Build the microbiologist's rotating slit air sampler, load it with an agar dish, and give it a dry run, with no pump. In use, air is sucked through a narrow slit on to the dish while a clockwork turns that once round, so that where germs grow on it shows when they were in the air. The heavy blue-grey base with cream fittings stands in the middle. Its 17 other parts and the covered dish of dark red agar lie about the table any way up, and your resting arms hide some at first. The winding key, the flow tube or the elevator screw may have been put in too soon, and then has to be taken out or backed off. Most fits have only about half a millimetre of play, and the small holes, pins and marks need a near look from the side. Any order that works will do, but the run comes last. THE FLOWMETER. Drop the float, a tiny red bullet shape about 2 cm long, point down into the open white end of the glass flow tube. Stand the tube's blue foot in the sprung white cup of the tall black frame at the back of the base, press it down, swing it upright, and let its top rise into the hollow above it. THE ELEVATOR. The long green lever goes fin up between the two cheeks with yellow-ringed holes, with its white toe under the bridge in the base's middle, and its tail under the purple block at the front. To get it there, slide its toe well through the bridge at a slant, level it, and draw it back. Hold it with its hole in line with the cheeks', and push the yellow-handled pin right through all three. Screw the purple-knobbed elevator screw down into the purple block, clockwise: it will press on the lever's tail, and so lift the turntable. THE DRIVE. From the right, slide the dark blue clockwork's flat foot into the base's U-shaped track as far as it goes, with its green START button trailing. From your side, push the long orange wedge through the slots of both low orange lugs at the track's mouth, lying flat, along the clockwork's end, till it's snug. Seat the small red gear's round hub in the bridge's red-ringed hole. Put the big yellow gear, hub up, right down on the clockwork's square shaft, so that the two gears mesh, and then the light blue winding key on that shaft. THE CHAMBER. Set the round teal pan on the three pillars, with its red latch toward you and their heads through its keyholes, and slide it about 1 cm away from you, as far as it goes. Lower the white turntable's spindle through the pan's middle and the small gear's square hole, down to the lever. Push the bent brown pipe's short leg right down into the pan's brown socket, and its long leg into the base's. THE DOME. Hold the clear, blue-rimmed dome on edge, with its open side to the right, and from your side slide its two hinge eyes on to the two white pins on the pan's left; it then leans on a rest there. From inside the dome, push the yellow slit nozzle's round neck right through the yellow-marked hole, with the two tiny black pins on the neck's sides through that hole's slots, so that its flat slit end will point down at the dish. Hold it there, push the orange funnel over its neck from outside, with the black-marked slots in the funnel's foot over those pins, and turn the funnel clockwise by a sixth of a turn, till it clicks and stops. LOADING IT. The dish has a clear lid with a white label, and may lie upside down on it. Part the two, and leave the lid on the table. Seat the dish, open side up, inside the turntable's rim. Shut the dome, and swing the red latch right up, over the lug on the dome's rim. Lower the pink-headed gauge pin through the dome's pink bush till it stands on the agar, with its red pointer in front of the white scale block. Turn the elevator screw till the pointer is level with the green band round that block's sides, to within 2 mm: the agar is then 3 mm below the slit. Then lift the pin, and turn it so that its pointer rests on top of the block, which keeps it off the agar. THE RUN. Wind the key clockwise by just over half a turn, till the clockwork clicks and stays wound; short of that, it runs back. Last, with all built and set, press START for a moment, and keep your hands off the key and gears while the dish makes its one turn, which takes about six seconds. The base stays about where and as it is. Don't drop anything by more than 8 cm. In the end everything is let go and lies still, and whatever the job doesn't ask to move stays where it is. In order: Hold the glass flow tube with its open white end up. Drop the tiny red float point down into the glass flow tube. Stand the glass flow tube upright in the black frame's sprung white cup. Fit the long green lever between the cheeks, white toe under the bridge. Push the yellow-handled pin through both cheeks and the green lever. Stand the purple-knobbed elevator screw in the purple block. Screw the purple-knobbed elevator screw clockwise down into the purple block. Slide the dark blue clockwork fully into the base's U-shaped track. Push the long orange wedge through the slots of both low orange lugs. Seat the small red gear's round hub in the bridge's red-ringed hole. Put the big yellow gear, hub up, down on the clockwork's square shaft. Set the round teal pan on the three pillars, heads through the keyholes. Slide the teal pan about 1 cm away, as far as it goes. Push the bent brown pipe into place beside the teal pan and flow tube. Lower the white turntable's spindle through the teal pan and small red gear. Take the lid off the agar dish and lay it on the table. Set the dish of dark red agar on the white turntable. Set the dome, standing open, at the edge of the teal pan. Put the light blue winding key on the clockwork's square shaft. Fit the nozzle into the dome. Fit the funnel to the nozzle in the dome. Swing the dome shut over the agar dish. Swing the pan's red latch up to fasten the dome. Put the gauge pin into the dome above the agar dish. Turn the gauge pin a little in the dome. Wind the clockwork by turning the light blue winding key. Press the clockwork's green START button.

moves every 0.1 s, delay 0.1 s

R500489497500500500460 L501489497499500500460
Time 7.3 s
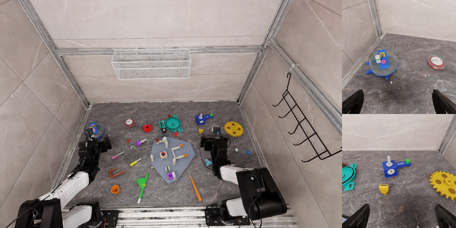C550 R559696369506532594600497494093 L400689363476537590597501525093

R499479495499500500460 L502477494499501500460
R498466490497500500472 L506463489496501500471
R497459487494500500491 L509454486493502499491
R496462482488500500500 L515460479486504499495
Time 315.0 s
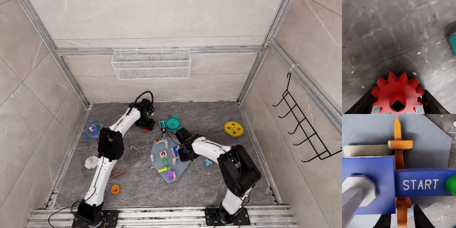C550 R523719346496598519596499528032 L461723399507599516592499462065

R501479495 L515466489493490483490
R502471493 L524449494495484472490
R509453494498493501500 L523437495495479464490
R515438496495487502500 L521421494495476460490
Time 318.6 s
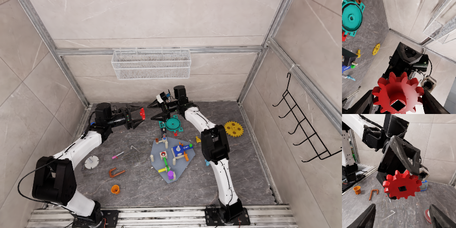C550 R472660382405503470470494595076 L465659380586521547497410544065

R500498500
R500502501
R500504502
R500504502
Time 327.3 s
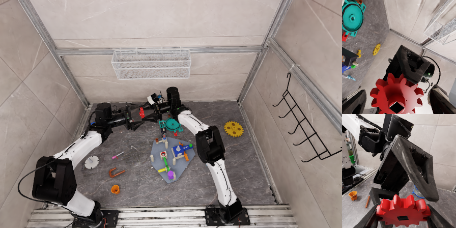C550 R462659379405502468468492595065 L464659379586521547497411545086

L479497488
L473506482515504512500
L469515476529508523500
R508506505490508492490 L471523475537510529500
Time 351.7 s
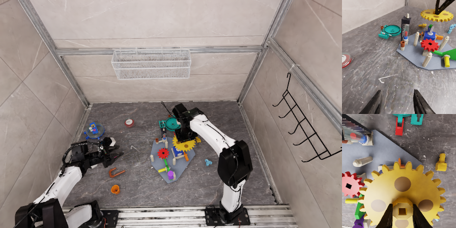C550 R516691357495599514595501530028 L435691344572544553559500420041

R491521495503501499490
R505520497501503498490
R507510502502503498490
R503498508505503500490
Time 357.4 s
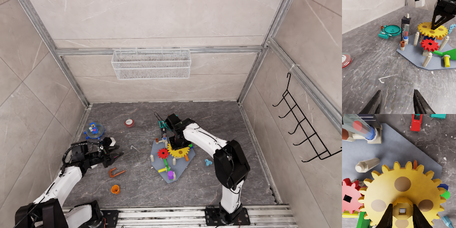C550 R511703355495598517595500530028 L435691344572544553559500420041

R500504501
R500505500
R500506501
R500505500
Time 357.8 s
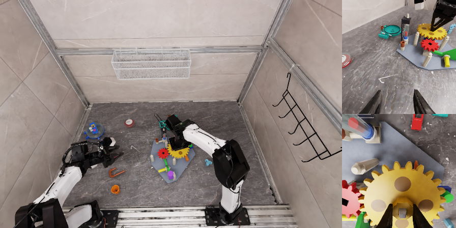C550 R511705355495598517595500530028 L435691344572544553559500420041

R500506501
R500506501
R500505501
R500503501
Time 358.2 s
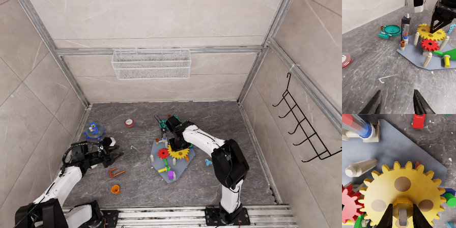C550 R511707355495598517595500530028 L435691344572544553559500420041

R500502500
R500502500
R500502500
R500502500
R500502500
R500502500
R500502500
R500502500501500500514
R500502500501500500513
R500502500501500500509
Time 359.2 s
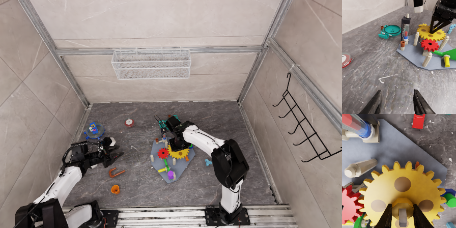C550 R511707355495598517595499530035 L435691344572544553559500420041

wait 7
R500495499
R500490498
R501483497
R501476496
R508459500501507498500
R512443506502514497500
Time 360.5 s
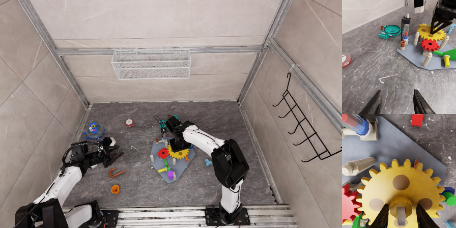C550 R512707354497599516595498530040 L435691344572544553559500420041

R510445534507523500500
R509459555510529501500
R513488566508533500500
R514509567506534499500
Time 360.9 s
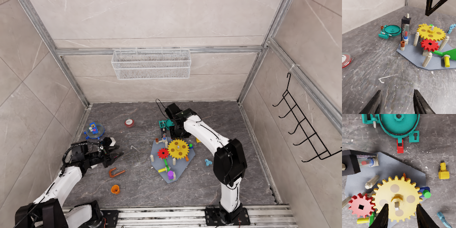C550 R512691367499596527599499510040 L435691344572544553559500420041

R511520565505533499500
R508518567508531501500
R502521563510524502486
R500526555510517503486
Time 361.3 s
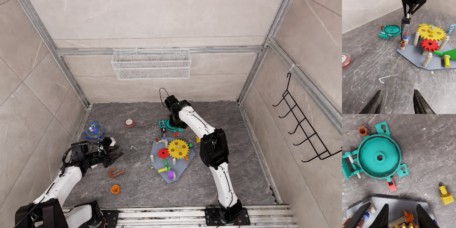C550 R514700390508595531598498480036 L435691344572544553559500420041

R503528533505510501492
R505526519502506500500
R505511510502504500500
R503500508503503501500
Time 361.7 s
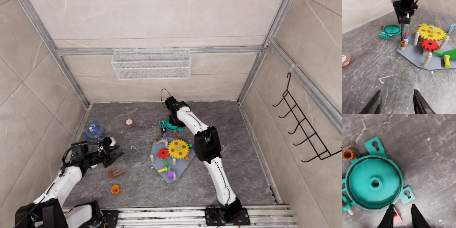C550 R515712399512594531596498471025 L435691344572544553559500420041

R502497506502503501500
R502497504
R502497503
R502497503
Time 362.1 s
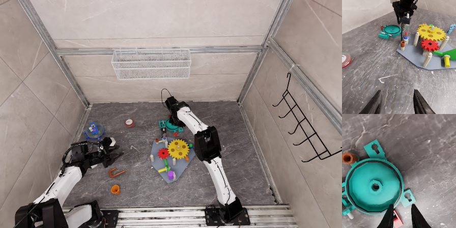C550 R515712400511594532595499470025 L435691344572544553559500420041

R502497503
R501497502
R501498501
hold
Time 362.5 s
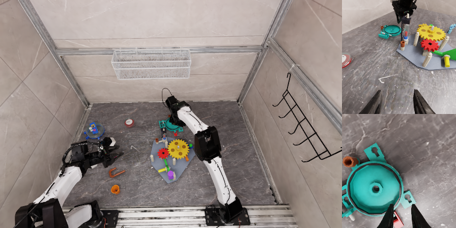C550 R515711401511594533595500468025 L435691344572544553559500420041

hold
hold
hold
hold
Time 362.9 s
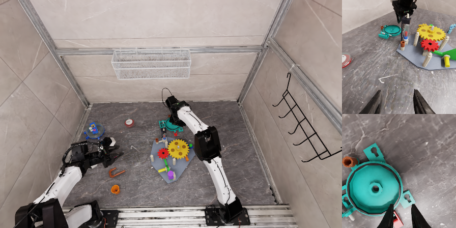C550 R516711401512594533595499468025 L435691344572544553559500420041

hold
R500506502
R501513504
R501512504
R501515505
R501516505
R501517505
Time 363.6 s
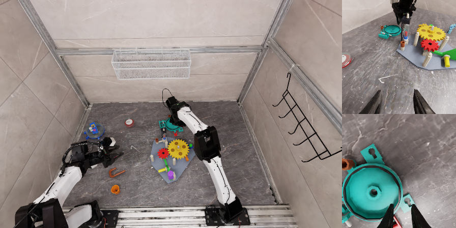C550 R516714402512594533594499467025 L435691344572544553559500420041

R501518503
R501516502
R501515502
R500514503
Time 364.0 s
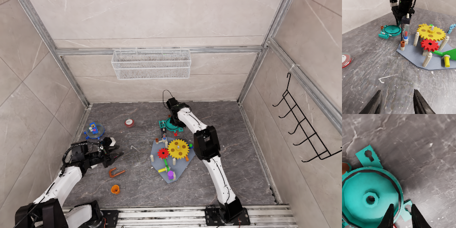C550 R516717403512594533594500466025 L435691344572544553559500420041

R501515503
R500513502
R500510500
R500507499
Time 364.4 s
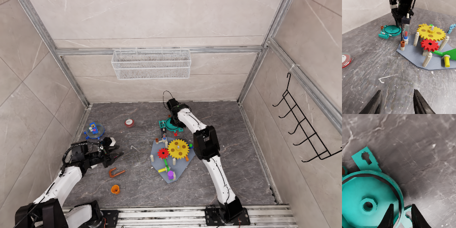C550 R517720404512594533594500466025 L435691344572544553559500420041

R499505499
R500505499
R499504499
R499503499
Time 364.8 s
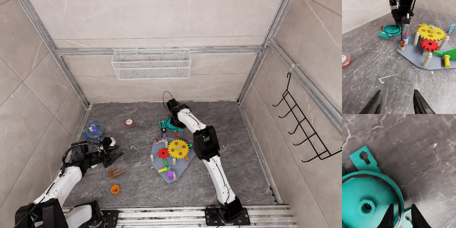C550 R517721404512594533594499466025 L435691344572544553559500420041

hold
hold
R499498500
hold
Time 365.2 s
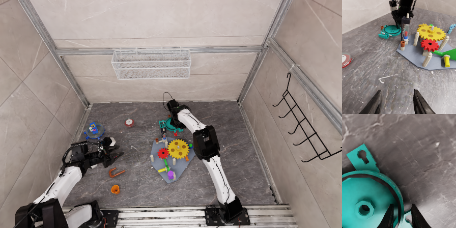C550 R517722404512594533595499467025 L435691344572544553559500420041

R499498500
R499498500
R499498500
hold
hold
R499498500
hold
hold
R499498500
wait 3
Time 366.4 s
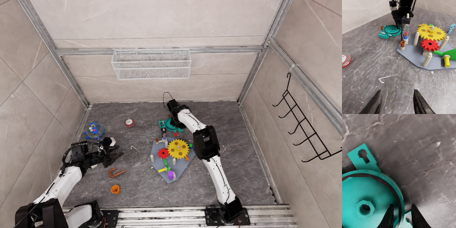C550 R517722404512594532595499468025 L435691344572544553559500420041

hold
hold
R500499501501501500474
R501500500501501499474
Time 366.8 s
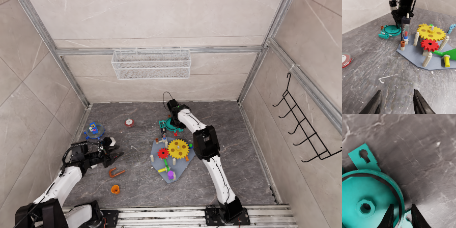C550 R517721404511594532595500468017 L435691344572544553559500420041

R501500500501501499492
R501500500501501499492
R502501500501501499492
hold
